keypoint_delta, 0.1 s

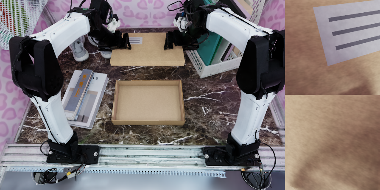R 119 566 551, -37 89 28, 92 32 23, 89. L -125 565 558, 37 88 30, 92 -32 -22, 89. Camera 713, -4 87 49, 100 4 0

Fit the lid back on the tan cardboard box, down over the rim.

R502482462492490500487496510 L499486461508490499513497508
